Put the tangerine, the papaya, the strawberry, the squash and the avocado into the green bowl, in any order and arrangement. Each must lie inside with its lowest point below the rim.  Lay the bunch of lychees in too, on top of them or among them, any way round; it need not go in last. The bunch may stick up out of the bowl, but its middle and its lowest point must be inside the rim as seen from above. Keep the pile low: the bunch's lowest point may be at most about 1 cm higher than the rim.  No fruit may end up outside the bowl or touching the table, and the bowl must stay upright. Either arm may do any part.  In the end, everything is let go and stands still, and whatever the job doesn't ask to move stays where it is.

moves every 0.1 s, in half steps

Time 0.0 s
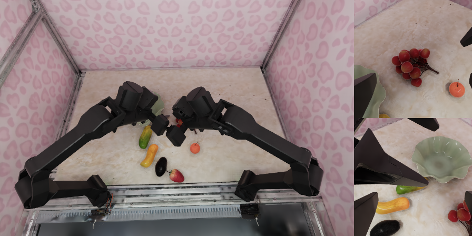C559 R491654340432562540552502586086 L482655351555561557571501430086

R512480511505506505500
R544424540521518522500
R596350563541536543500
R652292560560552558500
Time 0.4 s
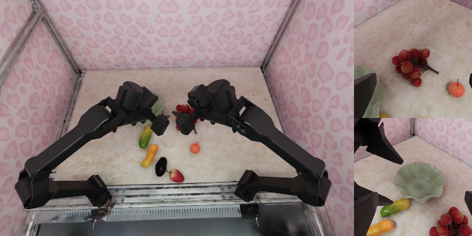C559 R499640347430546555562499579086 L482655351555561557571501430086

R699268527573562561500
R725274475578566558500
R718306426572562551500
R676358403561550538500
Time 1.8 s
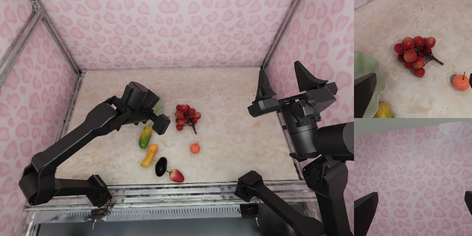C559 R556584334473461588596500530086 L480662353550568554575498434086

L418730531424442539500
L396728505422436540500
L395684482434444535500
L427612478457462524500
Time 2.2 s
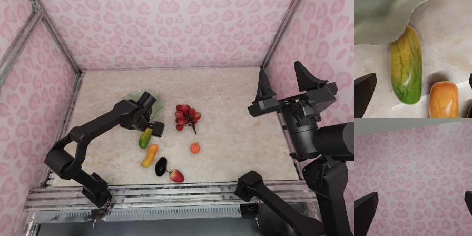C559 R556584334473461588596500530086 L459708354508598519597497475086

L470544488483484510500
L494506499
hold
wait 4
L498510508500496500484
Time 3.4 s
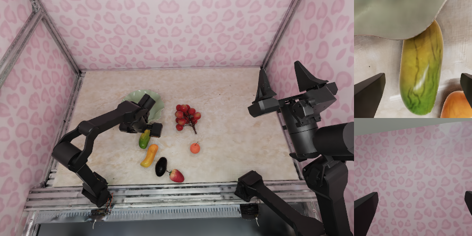C559 R556584334473461588596500530086 L457716356504599516599498484069

L499528504
L501530504
L501530504
L501528504
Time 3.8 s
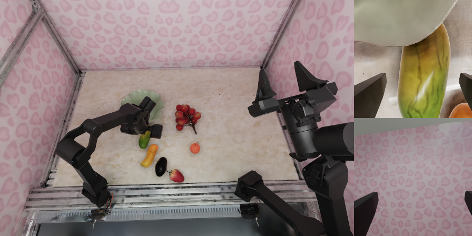C559 R556584334473461588595500530086 L457721357504599516599498485068

L500520502
L500514500
L500510498498500501460
L500506500500500500460
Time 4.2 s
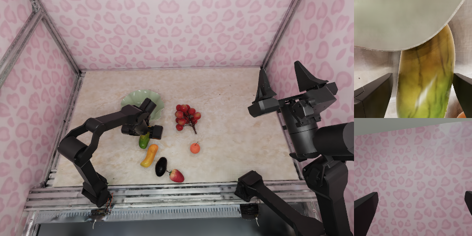C559 R556584334473461588595500530086 L457724357504599515599499485055

L500502500500500500471
L500504498500500500482
L500494498500500500483
L499484494500500500483
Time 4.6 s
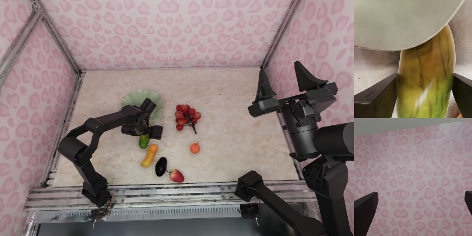C559 R556584334473461588595500530086 L457724357504599515599499485044

L500476492
L502472492
L500470492
L502472490
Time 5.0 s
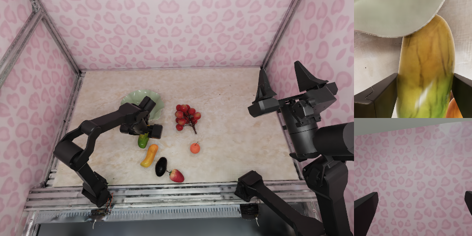C559 R556584334473461588595500530086 L457718355504599515599499484044

L500472490
L502472492
L501480494
L501480494
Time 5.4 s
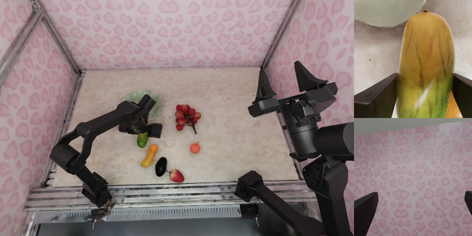C559 R556584334473461588595500530086 L457713354504599515599499484044

L500474492
L500470492
L500472492
L500472492
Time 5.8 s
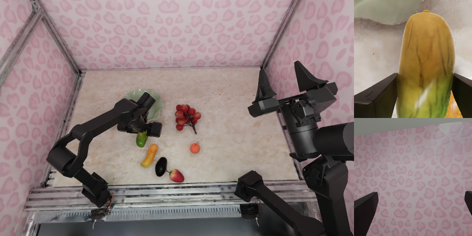C559 R556584334473461588595500530086 L457708352504599515599499484044

L500472492
L499480494
L501490496
hold
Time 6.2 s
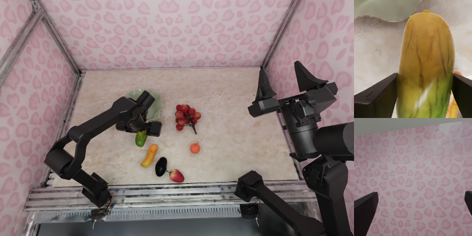C559 R556584334473461588595500530086 L457704351504599515599499484044

hold
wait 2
L501500511500502500490
L504496534500510500490
L509492564500518502490
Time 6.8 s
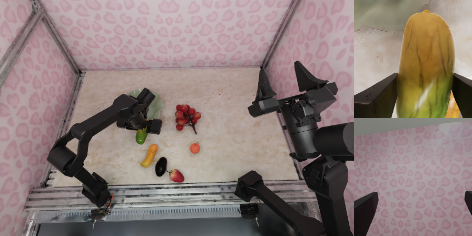C559 R556584334473461588595500530086 L457704356504599516598499481044

L509494591498526501490
L504500610498532501490
L496508618500534500490
L488514615502534500490
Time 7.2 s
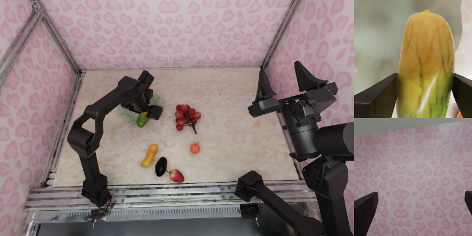C559 R556584334473461588595500530086 L457705378506599514592500460044

L481518600502530500490
L481518578500524500490
L488514549500516498490
L495508519500506498490
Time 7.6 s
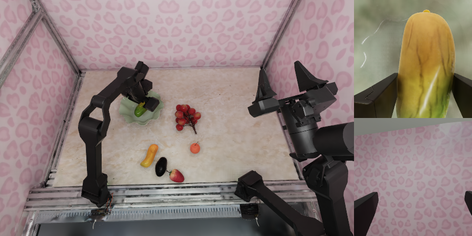C559 R556584334473461588595500530086 L453708391509599513585499448044

hold
hold
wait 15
L500512500
L498524500
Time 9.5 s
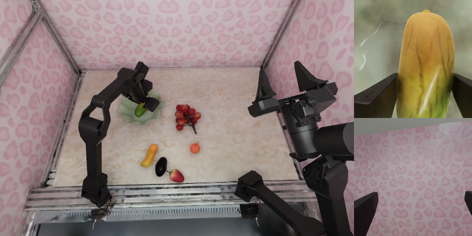C559 R556584334473461588595500530086 L454710391509599513585499447044

L500530500
L500530502
L500518502
L498520501
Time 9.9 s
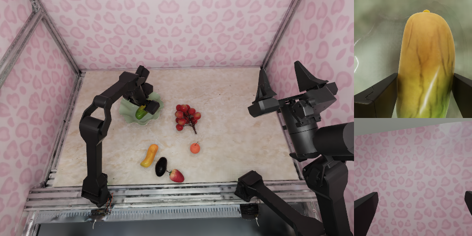C559 R556584334473461588595500530086 L454715392509599513585499447044

L500524500
L498530500
L498530501
L500520500
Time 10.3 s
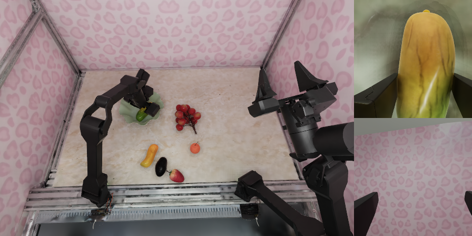C559 R556584334473461588595500530086 L453720392509599513585499447044

L500514500
L500514500
L500512500500500502514
L498508500
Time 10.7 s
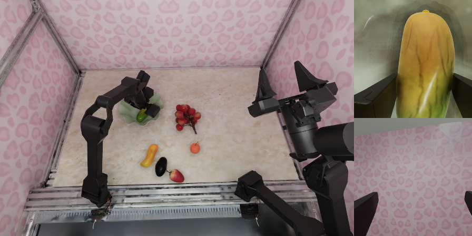C559 R556584334473461588595500530086 L453722392509599513585499447045

L498502500500500500514
L500498500
L499486498
L500474500
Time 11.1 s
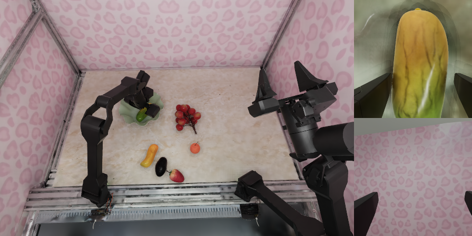C559 R556584334473461588595500530086 L453721392509599513585499448058

L500468500
L500476500
L500478500
L500474500
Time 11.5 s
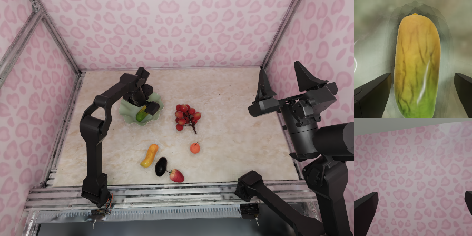C559 R556584334473461588595500530086 L453716392509599513585499448058

L500468500
L500478500
L500478500500500500507
L500474500500502500507
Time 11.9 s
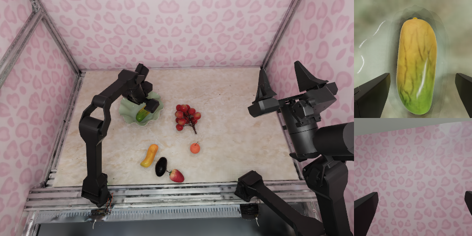C559 R556584334473461588595500530086 L453711392509599513585499447063

L500468500
L498476500
L500488500
hold
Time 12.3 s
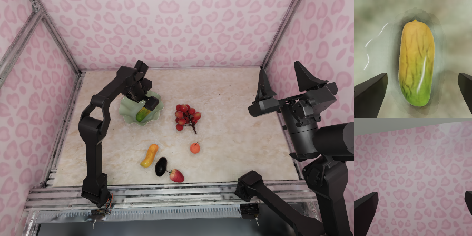C559 R556584334473461588595500530086 L453707392509599513585499447065

hold
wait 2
L504500491498498500500
L520498468496496499500
L537500433494494501500
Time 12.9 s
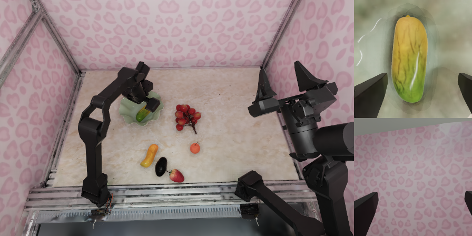C559 R556584334473461588595500530086 L456707387509599511586498448065

L549500403491490502500
L551502379489488501500
L542506362489486503500
L530512355491486504500
